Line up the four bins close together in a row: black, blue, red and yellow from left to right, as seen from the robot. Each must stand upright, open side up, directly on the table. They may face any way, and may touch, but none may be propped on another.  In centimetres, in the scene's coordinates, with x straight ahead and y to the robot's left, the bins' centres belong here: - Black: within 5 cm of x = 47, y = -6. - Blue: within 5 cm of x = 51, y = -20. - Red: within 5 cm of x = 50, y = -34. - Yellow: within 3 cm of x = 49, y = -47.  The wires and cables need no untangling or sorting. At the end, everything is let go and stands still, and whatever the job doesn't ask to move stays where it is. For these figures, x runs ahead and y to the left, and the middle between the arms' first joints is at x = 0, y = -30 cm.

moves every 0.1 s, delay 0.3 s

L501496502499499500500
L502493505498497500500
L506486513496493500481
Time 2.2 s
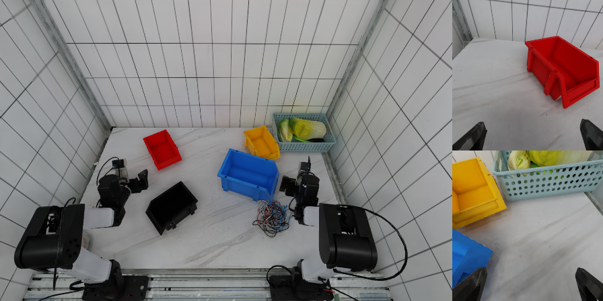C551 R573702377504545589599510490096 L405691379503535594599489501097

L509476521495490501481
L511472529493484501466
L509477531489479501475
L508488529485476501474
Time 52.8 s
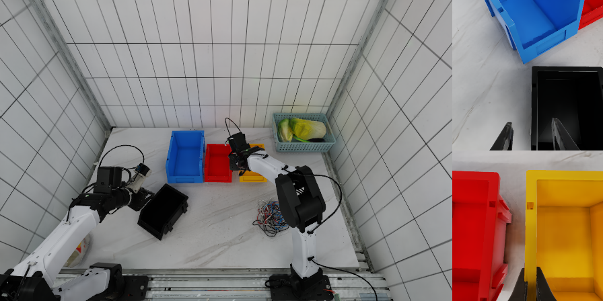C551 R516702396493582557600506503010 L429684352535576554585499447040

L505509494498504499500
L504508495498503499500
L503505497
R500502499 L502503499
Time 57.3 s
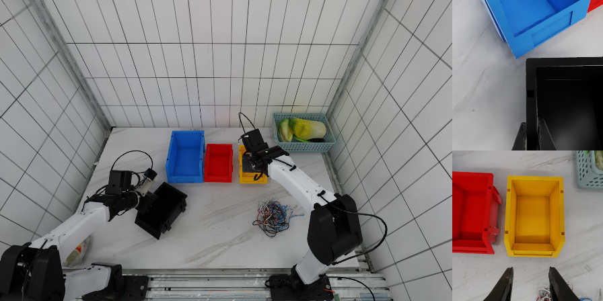C551 R527679379495581558600504502039 L431695354536579550584496445010

R500502497
R500502498
hold
hold
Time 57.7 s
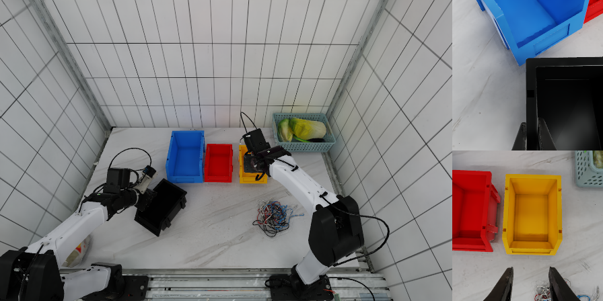C551 R528678378495582557600505502040 L432692355536577552584498445010

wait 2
L495501501
L490501501
L477501503500498500491
L464501504500497500491
L470500504
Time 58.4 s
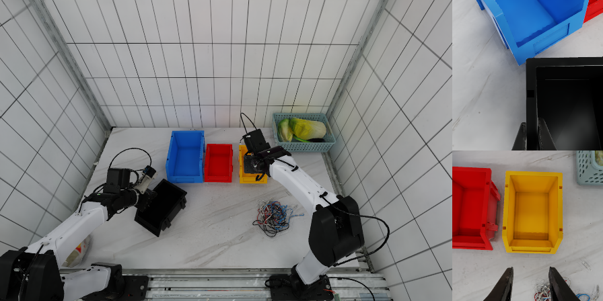C551 R528679377495582557600505503040 L431692355536577552584497445010

L470500505500499500491
L470500507500500500491
L463501508500498499491
L472501506
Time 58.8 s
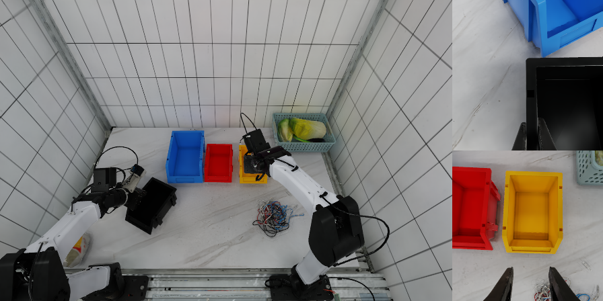C551 R528679377495582557600505503040 L420692356532577555588497452010

L475501508500499500491
L473500511500499500491
L465500515500497499491
L471501512
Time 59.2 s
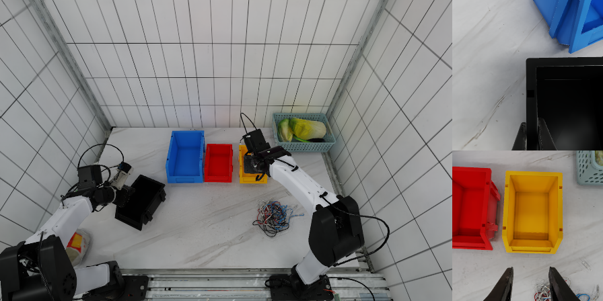C551 R528679377495582557600505503040 L409691359529577557590497457010

L476501516500497499491
L477501521500495499491
L472501528500493499491
L476500536500489499491
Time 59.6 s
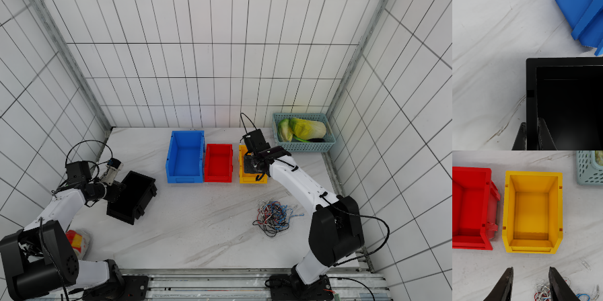C551 R528679377495582557600505503040 L399691364525577558593497463010

L482500542501487500491
L488500541501487501491
L498501542501487501491
L505501542500487501491
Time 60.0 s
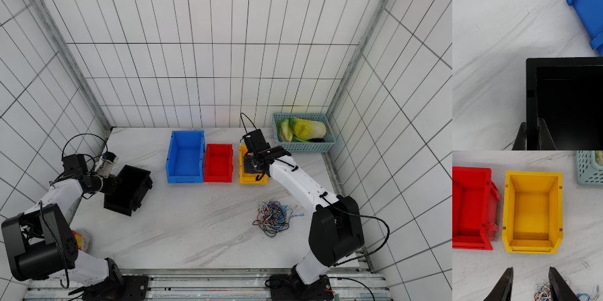C551 R528679377495582557600505503040 L392691372523577559595496469010

L509501545500487501491
L503501534501489501491
L505502532501488501491
L509503531501488502491
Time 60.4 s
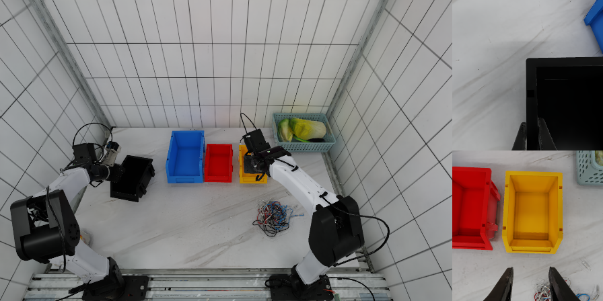C551 R528679377495582557600505503040 L393691385517578561598496478010

L515503537501488502491
L512503530501491502491
L508507525501491501491
L504510521501491502491
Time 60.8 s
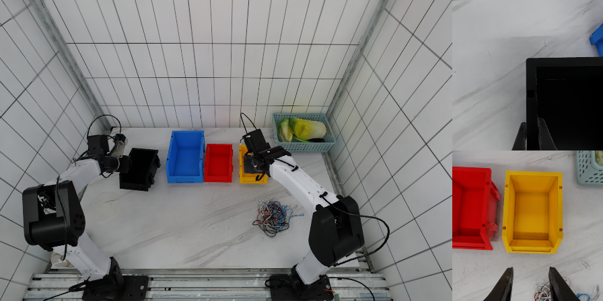C551 R528679377495582557600505503040 L398691395512578562599496486010

L504512522501492502491
L506511521501493502491
L505511517502495502491
L500510513502496502491
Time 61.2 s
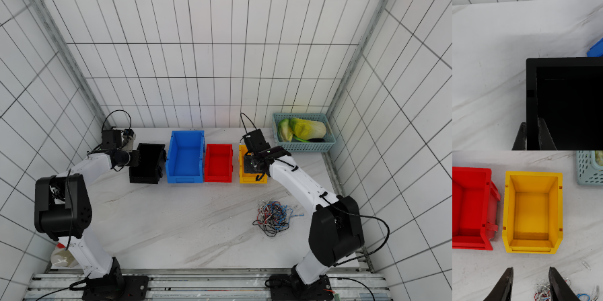C551 R528679377495582557600505503040 L403693401508578562600496492010

L497511511502496502491
L496512510502497502491
L498511509502497502491
L498512507501498502491
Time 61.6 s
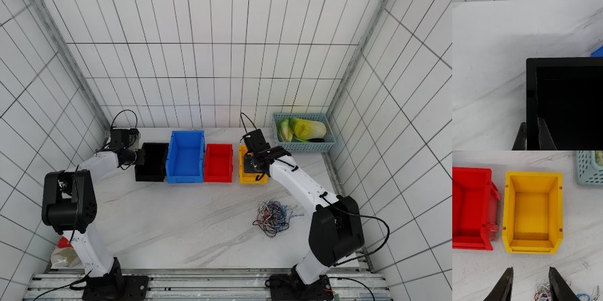C551 R528679377495582557600505503040 L406695405506578562600496495010

L498513506
L497514504
L497512504
L497510503
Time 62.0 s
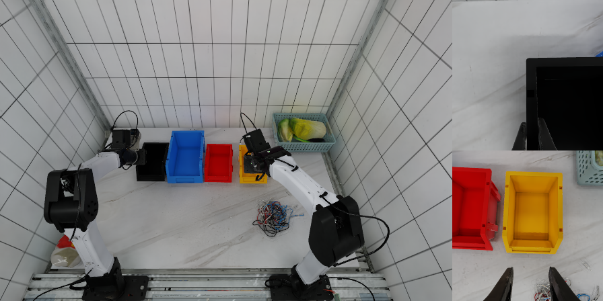C551 R528679377495582557600505503040 L406697406505578563600496496010

L497510502
L497510502
L497510502
L497510501
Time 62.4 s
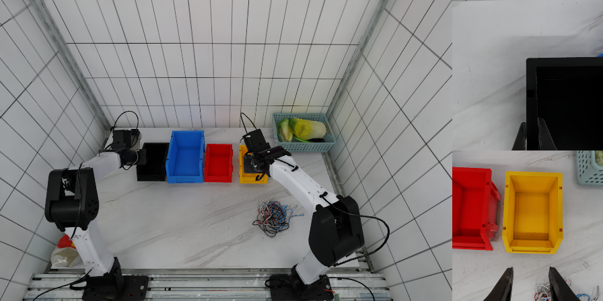C551 R528679377495582557600505503040 L406698407505578563600496496010

L498507499
L499504499
L500502499
hold
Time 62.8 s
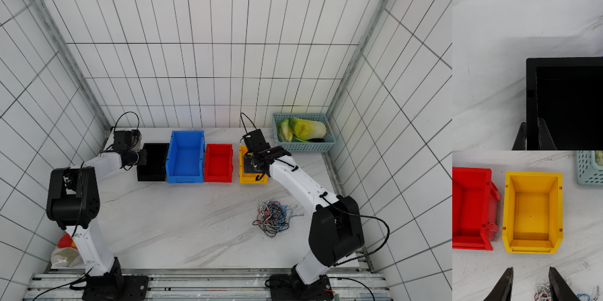C551 R528679377495582557600505503040 L406699407504577563600497497010

hold
hold
hold
L500500499500500500531
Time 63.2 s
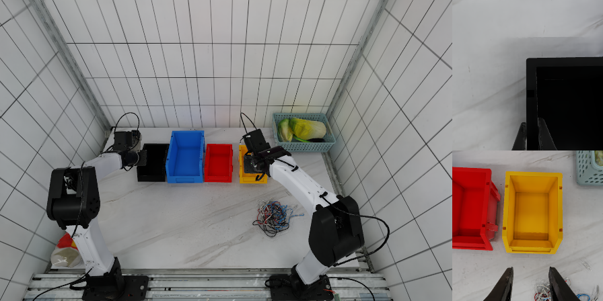C551 R528679377495582557600505503040 L406700407503577563600498497010

L500498499500500500531
L500493499500500500523
L500489498
L500484498
L500479499
L500462499
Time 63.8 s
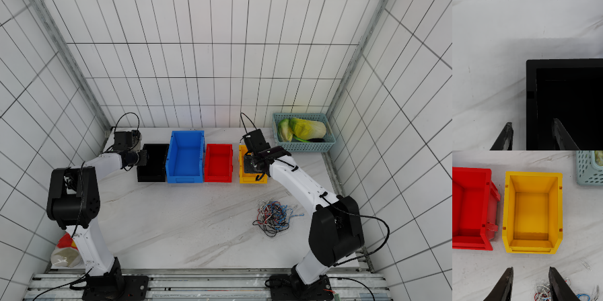C551 R528679377495582557600505503040 L406700407503577563600498497040

L500447501
L498436492
L497432482
L494445467
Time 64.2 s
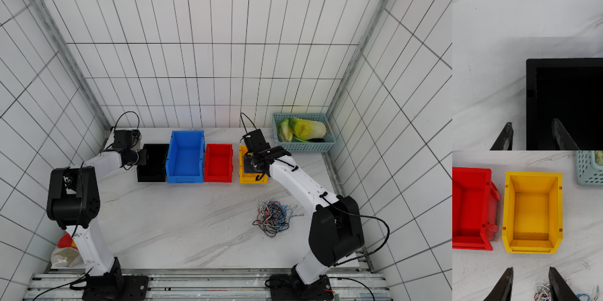C551 R528679377495582557600505503040 L406698407503579562600498497040

L492461462
L493475462
L492489467496501500500
L493495471496501500500
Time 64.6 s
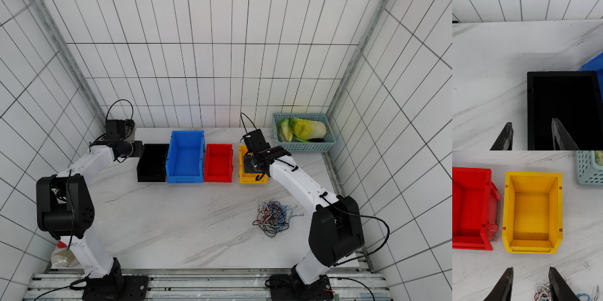C551 R528679377495582557600505503040 L406681404503576565600498497040

L494495474
L495493475
L496490479
L496489482
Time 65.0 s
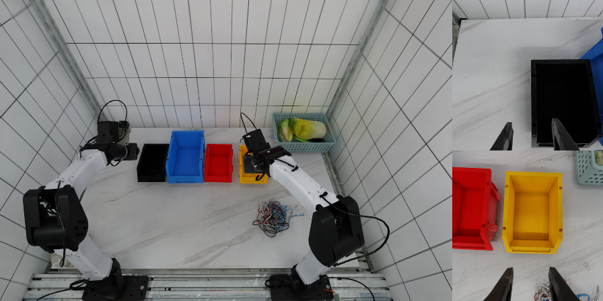C551 R528679377495582557600505503040 L404678397502577564600498498040

L497491484
L497492484
L496493484
L496493484
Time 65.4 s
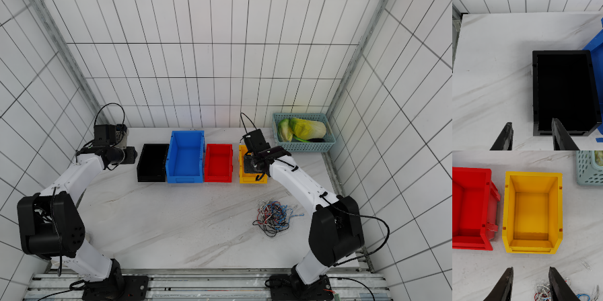C551 R528679377495582557600505503040 L403677392502577564600498498040

L497492486
L498492489
L499493491
L499493492
